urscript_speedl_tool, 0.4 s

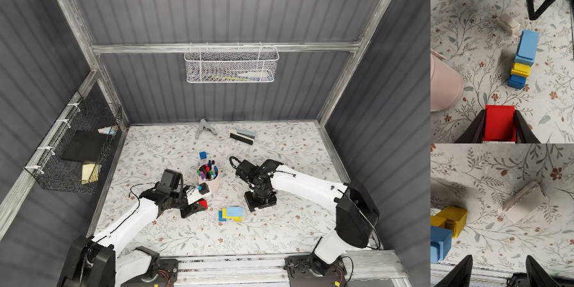R 160 795 328, 4 100 -3, 96 -2 28, 60. L -60 786 335, 71 68 17, 25 -2 -97, 31. Camera 889, -1 77 63, 100 1 0

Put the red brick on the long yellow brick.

speedl(in_tool([0.033, 0.030, 0.017, 0.00, 0.00, 0.60]), a=5) # right
rq_move(89) # right
speedl(in_tool([0.042, 0.038, 0.088, -0.29, -0.02, 0.26]), a=5) # left
rq_move(205) # left
